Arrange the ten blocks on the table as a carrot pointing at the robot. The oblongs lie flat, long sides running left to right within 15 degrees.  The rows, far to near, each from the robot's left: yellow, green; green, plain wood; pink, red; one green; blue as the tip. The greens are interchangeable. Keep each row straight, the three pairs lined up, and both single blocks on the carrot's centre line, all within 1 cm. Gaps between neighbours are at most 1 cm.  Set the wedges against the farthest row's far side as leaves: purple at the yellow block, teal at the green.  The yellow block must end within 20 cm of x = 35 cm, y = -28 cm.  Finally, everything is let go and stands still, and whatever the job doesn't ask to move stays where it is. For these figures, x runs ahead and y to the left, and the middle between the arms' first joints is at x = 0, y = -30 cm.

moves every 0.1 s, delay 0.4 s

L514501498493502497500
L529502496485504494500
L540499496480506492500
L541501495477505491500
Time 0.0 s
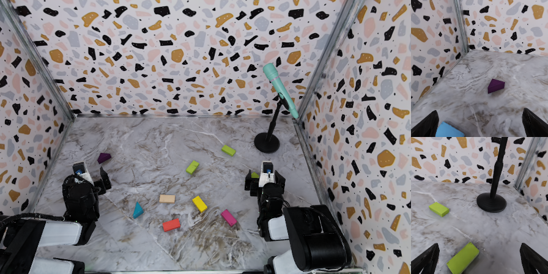C549 R559693373510524596599491492094 L397687367462520590592505538094

L537516489470504492494
L536525484467503494494
L536524482467503494494
L537521482468503494500
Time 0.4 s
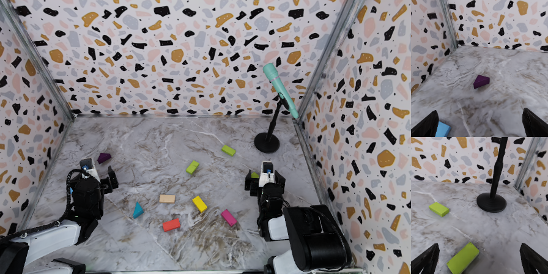C549 R559693373510524596599491492094 L408683367471530591595502530094

L538521482469504495495
L538520481469504495500
L539519482470505495500
L540518482470505495500
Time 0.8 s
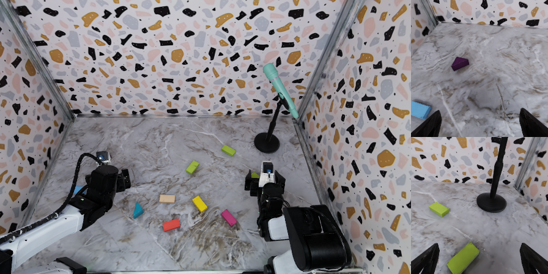C549 R559693373510524596599491492094 L422686366480555581597503522087

L541519482470505495500
L542519481470505496500
L527514483478503497500
L526514483479504498500
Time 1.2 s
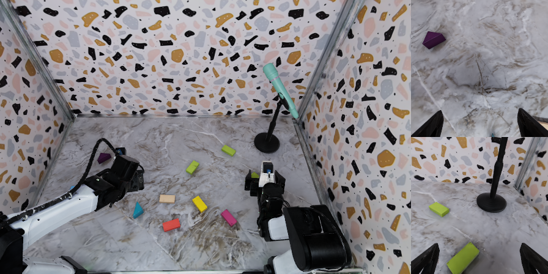C549 R559694373510524596599491492094 L435691364488577563599503515083

L528514483478504498500
L526510488482504498500
L528512488481504498500
L524512486481503499500
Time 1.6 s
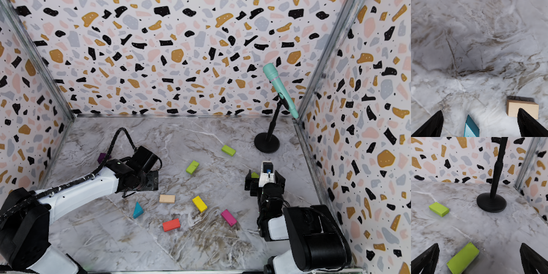C549 R559694373510524596599491492094 L447696361495590542600502508083

L526513488481503500500
L518509488486503500500
L513507487488502500500
L510505488489502501500
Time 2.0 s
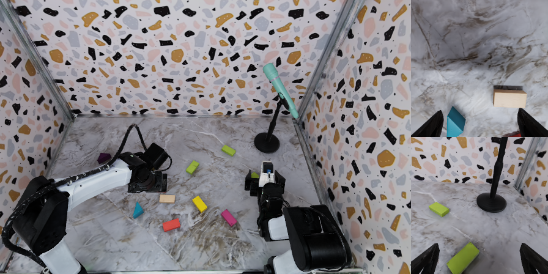C549 R559694373510524596599491492094 L457701360499597524600501503083

L512506491490502501500
L512507492490502501500
L509506491491502501500
L508504492492501501500
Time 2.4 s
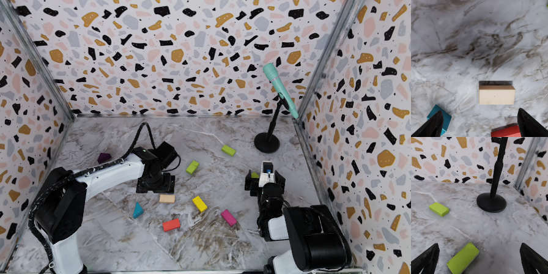C549 R559694373510524596599491492094 L462704358500599513600500500083

L508503492492501501500
L508504492492502501500
L507503493493501501500
L503502493494501502500
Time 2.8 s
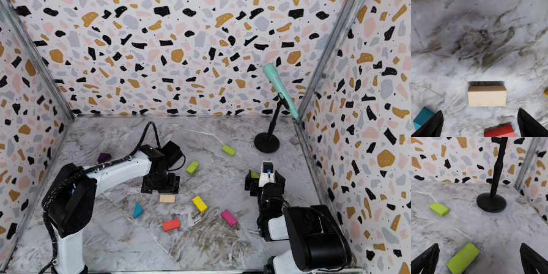C549 R559694373510524596599491492094 L466706358501600507600499499083

L501501493495501502500
L500500494496501502500
L500500494497501502500
L500500495497501502500
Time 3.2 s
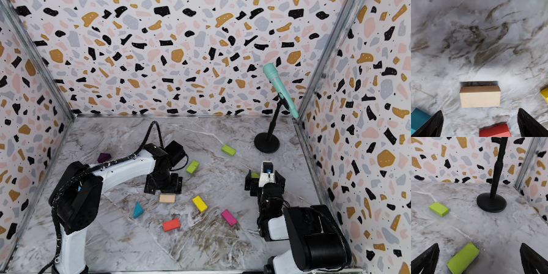C549 R559694373510524596599491492094 L468707357502600503600498498083

L500500496
L500500497
L499500498
hold
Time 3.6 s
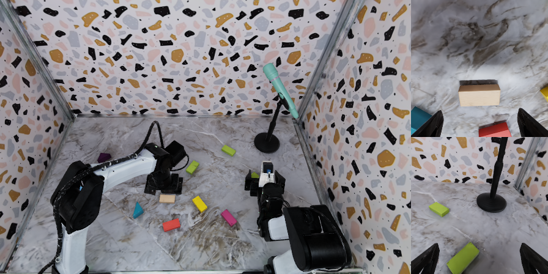C549 R559694373510524596599491492094 L468707357502600501600499498083

hold
hold
hold
L500507499
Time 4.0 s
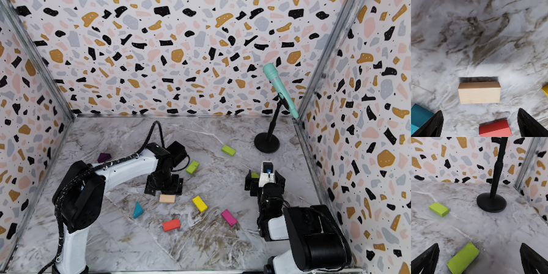C549 R559694373510524596599491492094 L468707356500600499600500497083

L499513498
L499517497
L498520496
L499519497
L499517499
L499515500
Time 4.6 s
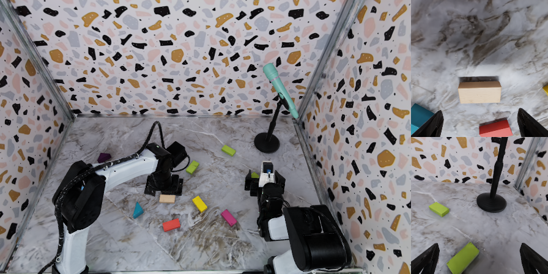C549 R559694373510524596599491492094 L468708355500600499600500497083

L499514499
L499514500
L500514500
L499512500
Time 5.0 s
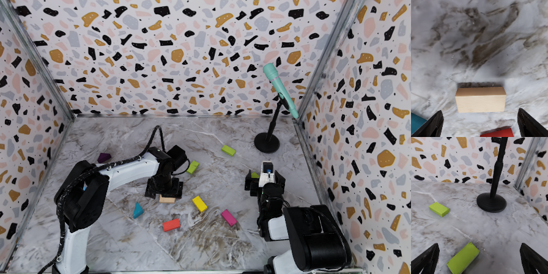C549 R559694373510524596599491492094 L468712355500600498600500497083

L498509499
L498506498
L498505498
L497505498
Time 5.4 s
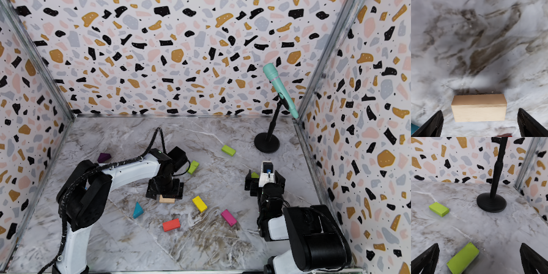C549 R559694373510524596599491492094 L469715355500600499600500497083

L497505497
L497504498
L499502499
hold
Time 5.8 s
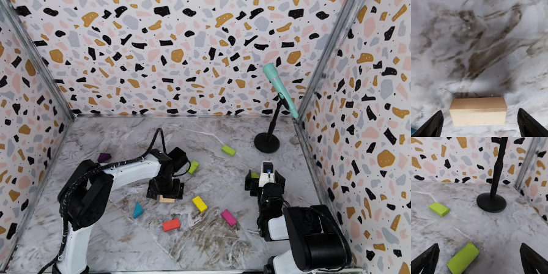C549 R559694373510524596599491492094 L469715356500600499600500497083

hold
hold
hold
hold
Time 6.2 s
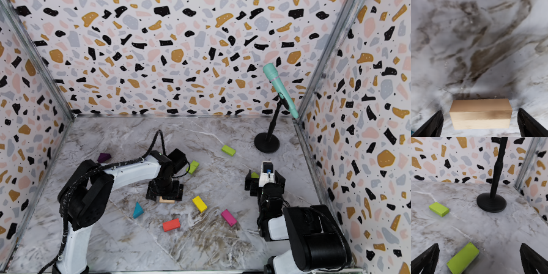C549 R559694373510524596599491492094 L468717355500600498600500497083

L499500500500499500468
L499500500500499501468
L499499500500499500482
L499499500500499500493
L500499500500499500493
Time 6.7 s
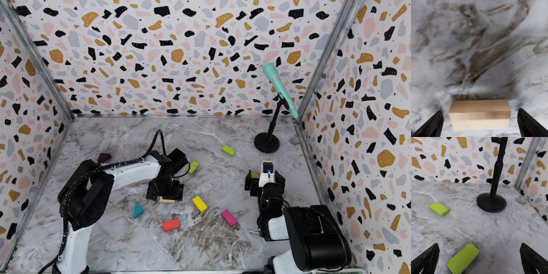C549 R559694373510524596599491492094 L468717355500600499600500497068

L500499500500499500493
R494500509495494500500 L500485501
R488501517489489501500 L500471501
R483499525485484500490 L501465503
R478499527483481500490 L502462507
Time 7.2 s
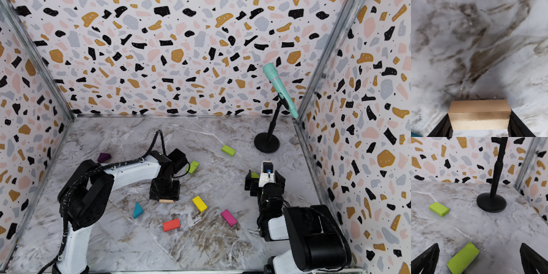C549 R559694373510524596599491492094 L468717355500600498600500497058

R476508523479479499484 L502465510
R475516519476478498489 L501468512501499499490
R475520518476477496484 L502473515501498499490
R475522517475477496489 L501479519
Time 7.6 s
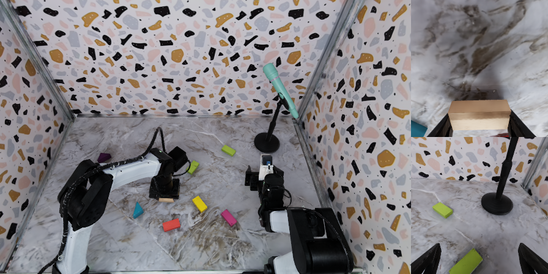C549 R558692379503531595600492500087 L468713355499600497600501498058

R475522516476477495484 L499490521500497500504
R476520515477478494490 L498501522498497501500
R476519514478478493494 L498508519498498502490
R476520513478477493500 L499510517498498502490
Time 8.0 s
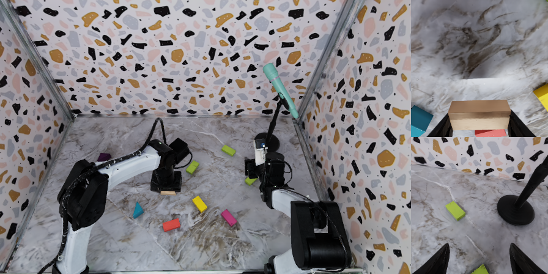C549 R552691389486547587598492520067 L471705359501600500600499498058

R477520513478477492500 L499509512
R476520511478477491500 L499508510499499500504
R474522509478477490500 L498513507
R475523507478477490500 L499518507501500500490
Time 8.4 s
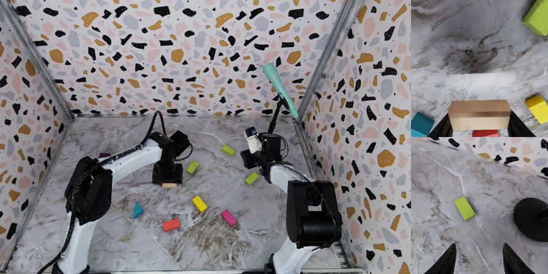C549 R547694398475564573592492539054 L471705366501600500600499502058

R477524505479478490500 L499522506
R481523501481480491500 L498523504
R484521496483483492500 L498521504500500500504
R488516490486487494500 L499514505
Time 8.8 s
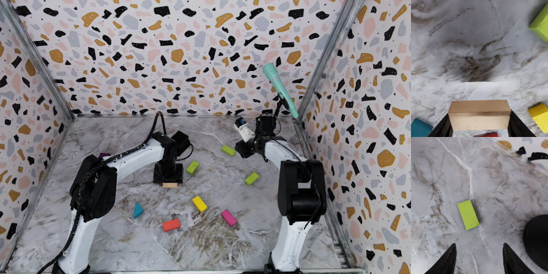C549 R542697408470577556582492556054 L471708367500600499600500503058

R490514490488489495500 L499509505500500500490
R492513492490491495500 L499507505
R492512496491491495500 L498507504
R492513496492492495500 L498506504500500500504
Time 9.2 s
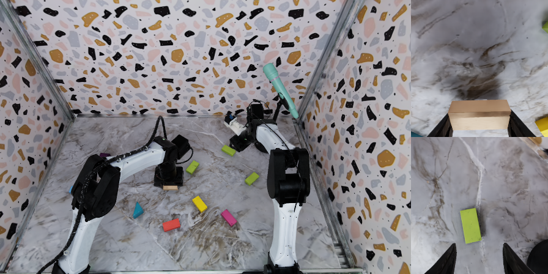C549 R537701414469586540571493570054 L471713367500600499600500503058

R493513496492492495500 L498505504
R493513496492493495500 L498504504500500500490
R493512497492493495500 L498505502
R495511494493494496500 L499504500
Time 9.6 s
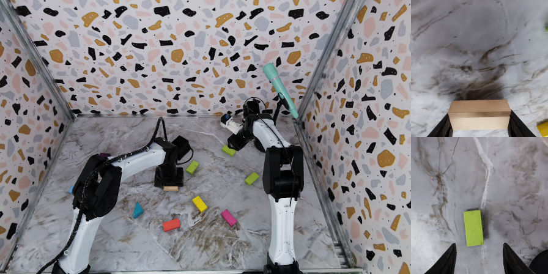C549 R535703414470590532566495575054 L471714367500600499600500503058

R496510491493495497500 L501501500500501500504
R497509489494497498500
R497507492495497498500 L501499500500501500490
R497507493496497498500
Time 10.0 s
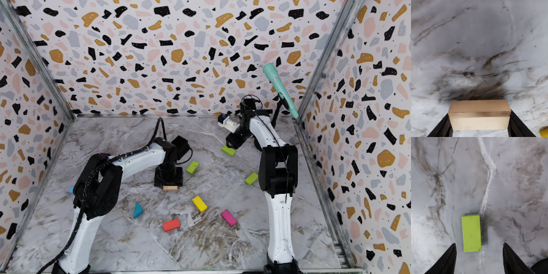C549 R534704417471592528562495579054 L470716368500600498600500504058

R497507493496497499500
R497507494497498499500 L501499500501501500504
R498505496
R499502498 L501499500501500500490
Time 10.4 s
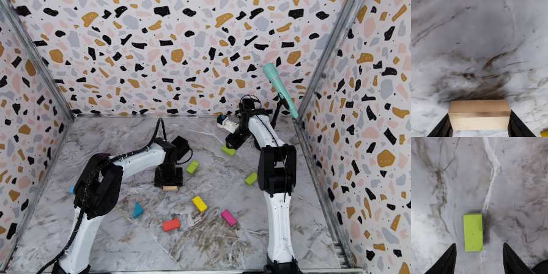C549 R534705416472593525560496580054 L470716368500600498600500504058

hold
hold
L500499500500500500504
R499508500
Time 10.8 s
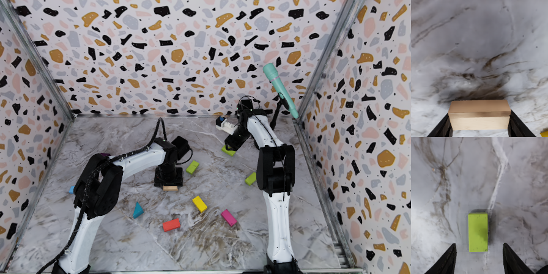C549 R533706414473594522559498581054 L470716368500600498600500503058

R497513500499500500500 L499499500500500500490
R497517500
R497520499
R498519499
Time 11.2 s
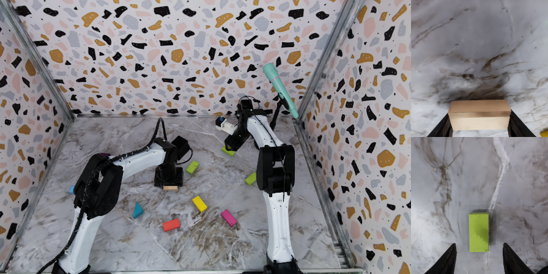C549 R533706414473594522559498581054 L471716368500600499600500503058

R499517499
R500515500
R500514501
R499514501
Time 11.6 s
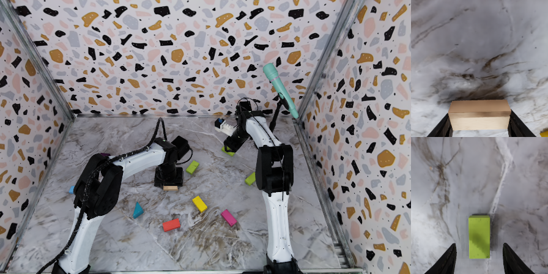C549 R533710414473594521558499581054 L471716368500600499600500503058

R499514502
R499512501
R500509500
R500506500
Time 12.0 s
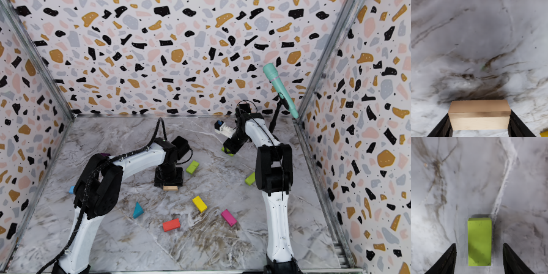C549 R532713415473594521558498581054 L471716368500600499600500503058

R500504500
R500504500
R499504499
R500504499
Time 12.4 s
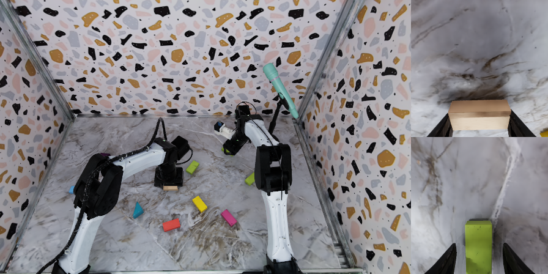C549 R532715415473594521558499581054 L471716368500600499600500503058

R500503498
hold
hold
hold
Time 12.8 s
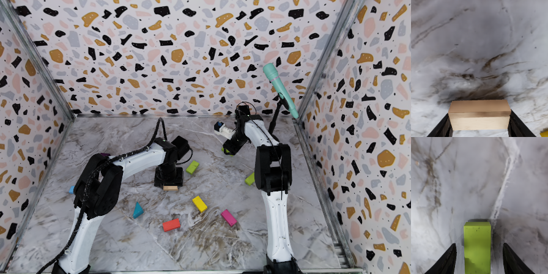C549 R532715415473594521558499581054 L471716368500600499600500503058

hold
hold
R500498500500500501468 L500499500500500500514
R500498500500500500468 L501499500500500500512
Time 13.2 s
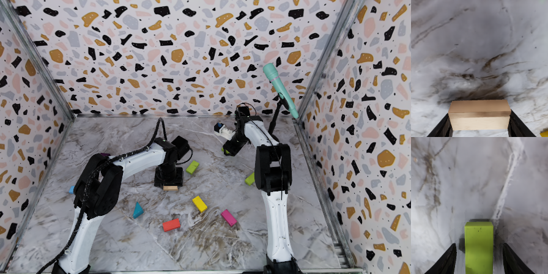C549 R532716415473594521558499581054 L471716368500600499600500503058

R500498500500500500483 L501499500500500500508
R500498500500500500493
R500499500500500501494
R500498500500500500494
R500484500500500500504 L501485501
